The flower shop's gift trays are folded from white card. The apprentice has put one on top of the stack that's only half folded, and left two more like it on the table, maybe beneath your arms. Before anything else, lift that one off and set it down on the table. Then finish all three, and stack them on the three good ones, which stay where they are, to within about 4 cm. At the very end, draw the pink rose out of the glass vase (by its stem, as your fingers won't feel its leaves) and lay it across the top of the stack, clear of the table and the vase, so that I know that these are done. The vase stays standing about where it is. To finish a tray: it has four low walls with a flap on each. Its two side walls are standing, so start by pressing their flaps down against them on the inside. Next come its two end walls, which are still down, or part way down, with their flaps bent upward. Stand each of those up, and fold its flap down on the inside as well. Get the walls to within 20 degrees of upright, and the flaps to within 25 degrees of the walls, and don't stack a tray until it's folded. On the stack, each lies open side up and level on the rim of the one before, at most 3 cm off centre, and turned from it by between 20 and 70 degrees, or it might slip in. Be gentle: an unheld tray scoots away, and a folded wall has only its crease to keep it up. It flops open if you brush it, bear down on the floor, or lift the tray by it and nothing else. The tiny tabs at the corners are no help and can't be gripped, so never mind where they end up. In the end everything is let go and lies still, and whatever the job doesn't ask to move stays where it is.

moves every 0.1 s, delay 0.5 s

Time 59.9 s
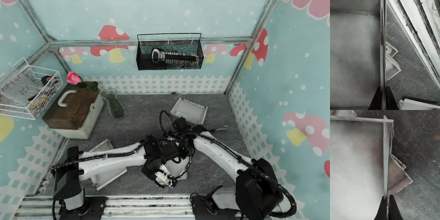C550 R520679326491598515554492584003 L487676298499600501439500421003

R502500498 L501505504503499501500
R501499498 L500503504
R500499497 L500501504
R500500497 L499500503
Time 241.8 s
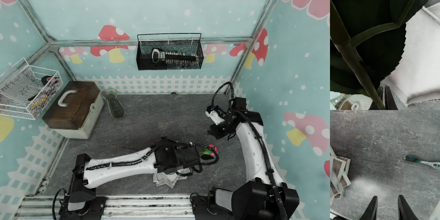C550 R561653341489593535588492547029 L502655314494583556491555417002

L496516498500501504500
L495516498500501504500
L496513498501501503500
L496514499501501503500
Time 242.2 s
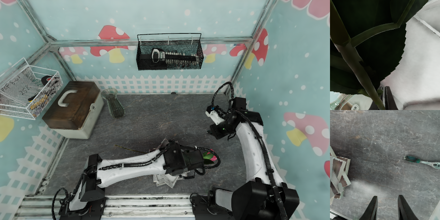C550 R561653341489593535588492547029 L503661313490584554487553416002

L496513498501501503500
L496509499
L496506499501501503500
L495504499501501503500
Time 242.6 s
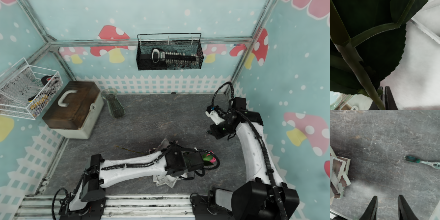C550 R561653341489593535588492547029 L503665313489584554487552416002

L495503498501501503500
L494503498501501503500
L494503498500501504500
L494501499501501503500
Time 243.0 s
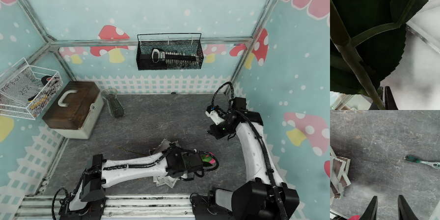C550 R561653341489593535588492547029 L503667313490584554487552416002

L496499500
L496499500
L497497501
L498497501
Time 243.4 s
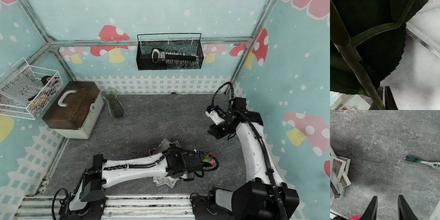C550 R561653341489593535588492547029 L503668313489584554486552416002

L498497501
L498497501
L498497500
L499497500
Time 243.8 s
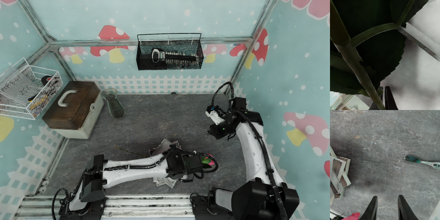C550 R561653341489593535588492547029 L502669312488583554485552416002

L500497500
L500497500
L501497500
L501497500
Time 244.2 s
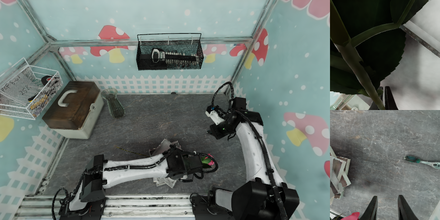C550 R561653341489593535588492547029 L502669312488583554484553416002

L501498500
hold
hold
hold
L501499500500500500535
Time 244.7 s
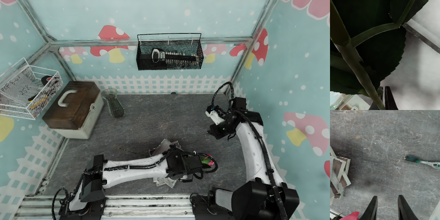C550 R561653341489593535588492547029 L502668312488583554484553416002

L501499500500500500535
L501499500500500500521
L500503498
L501503498
L501503498
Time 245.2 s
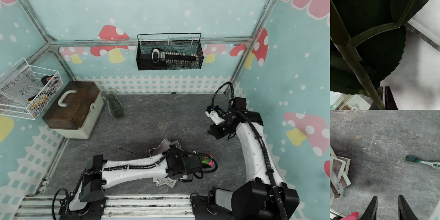C550 R561653341489593535588492547029 L502668312488583555484553416014

L501490499
L501478499
L501462500501500495500
L498456500504500492500
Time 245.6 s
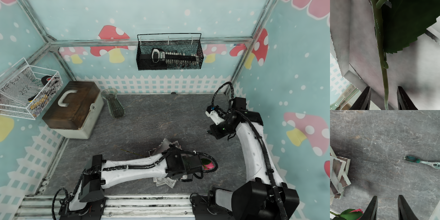C550 R561653341489593535588492547029 L501667313488582555484554417036

L489452496505500490500
L484441494507500485500
L474441490508499485500
L465451488508498487500
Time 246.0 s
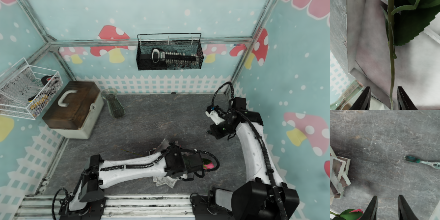C550 R561653341489593535588492547029 L503659313492583556487554417036

L476474493506498493500
L489492499504497497500
L500504505503497499500
L502508505503497501500
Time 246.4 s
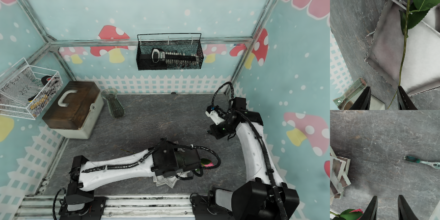C550 R561653341489593535588492547029 L499643310503581558492558419036

L503508505503497501500
L503506506503497500500
L503507504
L503507503
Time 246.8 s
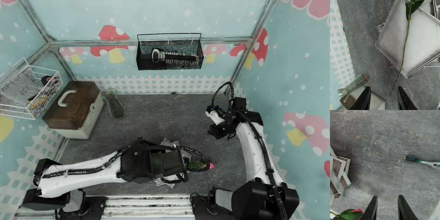C550 R561653341489593535588492547029 L492634307508579561496561421036

L503505502
L503502501
hold
hold
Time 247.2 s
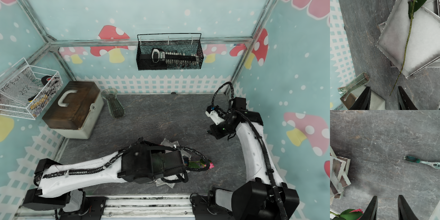C550 R561653341489593535588492547029 L492635308507578562497563422036

hold
hold
hold
hold
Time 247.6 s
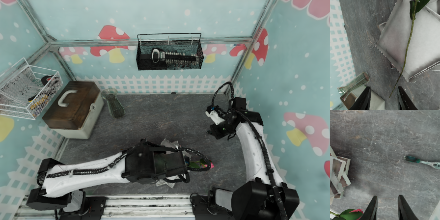C550 R561653341489593535588492547029 L492637308506577563498563423036

hold
hold
hold
hold
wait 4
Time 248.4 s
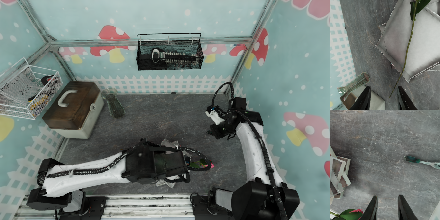C550 R561653341489593535588492547029 L493636308506577563498563423036

done
